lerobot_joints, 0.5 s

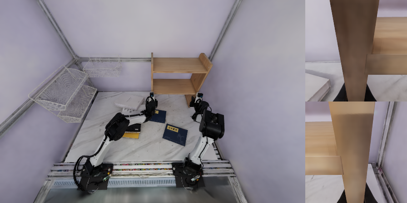R joints -23 119 57 58 -23 0, 529 -450 140, 100 -1 -7, -1 -100 -1, 15. L joints -45 142 100 34 -44 -4, 536 -67 139, 100 -2 -8, -2 -100 0, 14. Camera -56 -61 795, 63 -1 -77, -1 -100 1
{"right_j1.pos": -23.3, "right_j2.pos": 118.8, "right_j3.pos": 57.4, "right_j4.pos": 57.8, "right_j5.pos": -22.6, "right_j6.pos": -0.3, "right_grip.pos": 17, "left_j1.pos": -44.5, "left_j2.pos": 141.8, "left_j3.pos": 100.5, "left_j4.pos": 34.4, "left_j5.pos": -44.1, "left_j6.pos": -3.9, "left_grip.pos": 15}

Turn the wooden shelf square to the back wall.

{"right_j1.pos": -23.8, "right_j2.pos": 119.5, "right_j3.pos": 58.7, "right_j4.pos": 56.5, "right_j5.pos": -23.0, "right_j6.pos": -0.1, "right_grip.pos": 0, "left_j1.pos": -45.4, "left_j2.pos": 142.2, "left_j3.pos": 101.0, "left_j4.pos": 34.8, "left_j5.pos": -45.9, "left_j6.pos": -3.2, "left_grip.pos": 0}
